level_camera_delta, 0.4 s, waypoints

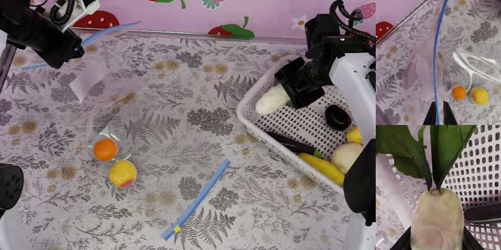R 250 708 475, -21 94 26, 53 34 -78, 51. L -205 527 447, 31 87 39, 72 5 -69, 8. Camera 839, 2 88 48, 100 -2 0

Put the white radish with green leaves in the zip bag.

R501478500505500500458 L500500499500500499492
